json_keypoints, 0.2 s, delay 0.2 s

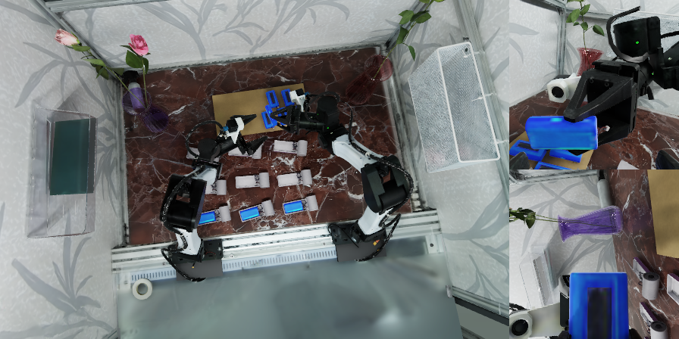R 427 -32 172, 26 95 -18, -16 -15 -98, 37. L 395 27 189, 33 -94 10, -94 -31 16, 86. Camera 108 72 1103, 16 -2 -99, -11 -99 0
{"right": {"points": [395.8, -145.4, 194.4, 431.9, -27.6, 200.0, 422.8, -35.9, 144.5]}, "left": {"points": [355.9, 140.1, 177.2, 345.5, 10.9, 197.5, 444.8, 43.7, 180.7]}}

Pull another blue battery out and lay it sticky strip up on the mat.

{"right": {"points": [422.1, -131.0, 217.6, 454.3, -22.4, 176.5, 454.9, -31.3, 158.6]}, "left": {"points": [280.7, 143.2, 203.5, 297.3, 13.0, 201.6, 383.8, 67.9, 173.0]}}
